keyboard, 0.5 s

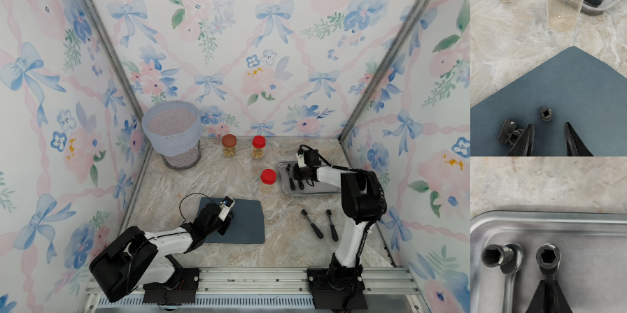R 332 876 595, -6 83 55, 100 2 8, 10. L -25 848 355, 51 62 59, 76 0 -66, 31. Camera 901, 0 78 63, 100 -1 0

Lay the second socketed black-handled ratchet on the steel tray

R> a1 r1 x10
